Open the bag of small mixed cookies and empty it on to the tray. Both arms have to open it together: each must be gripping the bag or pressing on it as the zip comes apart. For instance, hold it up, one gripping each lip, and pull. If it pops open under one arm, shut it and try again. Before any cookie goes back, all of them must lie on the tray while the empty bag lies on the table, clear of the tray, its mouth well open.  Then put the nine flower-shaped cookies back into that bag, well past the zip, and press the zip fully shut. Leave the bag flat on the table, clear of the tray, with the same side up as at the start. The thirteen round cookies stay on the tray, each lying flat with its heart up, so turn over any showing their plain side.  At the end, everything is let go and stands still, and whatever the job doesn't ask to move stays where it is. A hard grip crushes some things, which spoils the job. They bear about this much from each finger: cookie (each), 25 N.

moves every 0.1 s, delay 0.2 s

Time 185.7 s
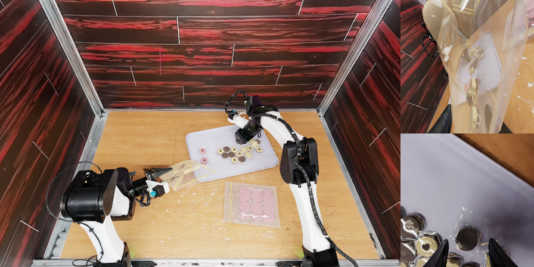C551 R545719419474594524571501570045 L474699361588509547524576440036

R499511501
R499507503
R499502503
R499502502
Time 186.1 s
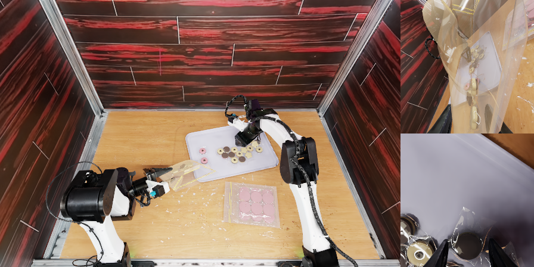C551 R546723418474594523571502570045 L474699361588509547524576440036

R500502500500500500495
R500502499499500500495
R500502499499500500494
R500502499499500500494
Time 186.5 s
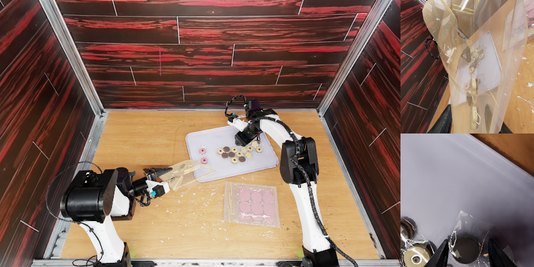C551 R545724419474593525571501570043 L474699361588509547524576440036

R500501499499500500494
R500502499499500500494
R500501499499500500494
R500501499499500500494
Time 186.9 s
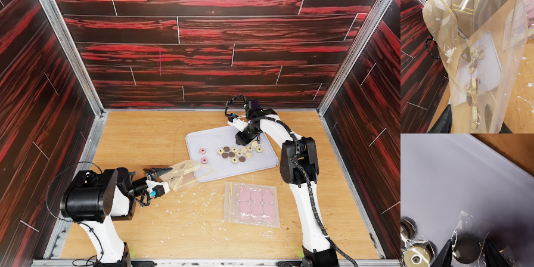C551 R545724419474593525571501570035 L474699361588509547524576440036

R500501499499500500494
R500501499499500500494
R500501500499500500495
R500501500500500500495
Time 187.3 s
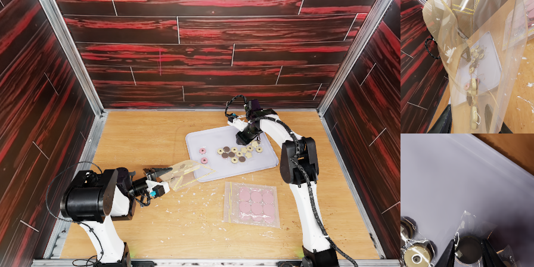C551 R545724419474593525571501570029 L474699361588509547524576440036

R499502501500500500507
R499504500
R500504500
R500503500
